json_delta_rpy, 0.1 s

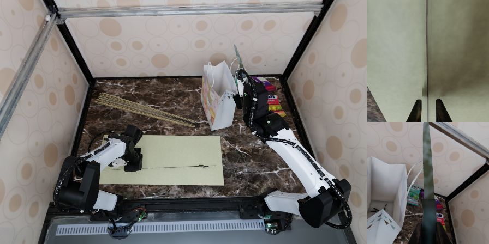R 383 -219 354, 95 -14 -29, 1 -89 46, 17. L 193 227 27, -1 -14 -99, 100 2 -2, 16. Camera -172 27 985, 53 -1 -85, -1 -100 0

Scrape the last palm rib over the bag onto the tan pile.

{"right": {"grip": 0.00}, "left": {"position": {"x": -0.4, "y": 0.2, "z": -3.0}, "grip": 0.18}}
